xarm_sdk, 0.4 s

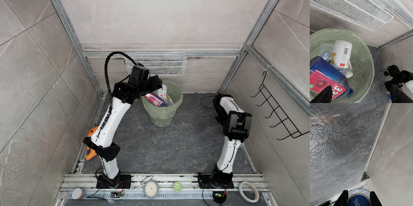R 331 -464 101, -36 -51 -78, 14 -86 49, 29. L 402 58 435, 73 -45 -52, -8 -81 58, 75. Camera -114 57 902, 64 0 -77, 0 -100 0
right.set_servo_cartesian([330.7, -463.6, 100.6, 147.6, 22.6, -4.4])
right.set_gripper_position(264)
left.set_servo_cartesian([401.9, 58.0, 435.4, 131.8, -38.7, 29.4])
left.set_gripper_position(688)

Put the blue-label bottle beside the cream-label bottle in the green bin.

right.set_servo_cartesian([333.3, -460.9, 112.7, 148.1, 19.8, -5.1])
right.set_gripper_position(18)
left.set_servo_cartesian([401.3, 58.0, 433.2, 132.0, -38.4, 29.1])
left.set_gripper_position(696)
